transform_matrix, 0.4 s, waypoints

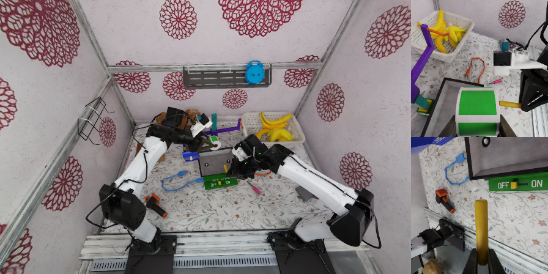R 218 -35 218, 9 57 -82, 1 -82 -57, 11. L 327 49 313, 14 -86 -50, -95 -25 17, 40. Camera -121 67 881, 64 -1 -77, -3 -100 -2
right matrix: 0.996 0.012 0.089 0.218 -0.042 -0.820 0.572 -0.035 0.080 -0.573 -0.816 0.218; gripper: 0.011
left matrix: 0.268 -0.953 0.141 0.327 -0.452 -0.254 -0.855 0.049 0.851 0.166 -0.499 0.313; gripper: 0.040

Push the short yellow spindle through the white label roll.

right matrix: 0.999 -0.015 -0.045 0.228 0.029 -0.539 0.842 -0.010 -0.037 -0.842 -0.538 0.318; gripper: 0.000
left matrix: 0.274 -0.953 0.130 0.328 -0.452 -0.246 -0.858 0.049 0.849 0.176 -0.498 0.312; gripper: 0.000
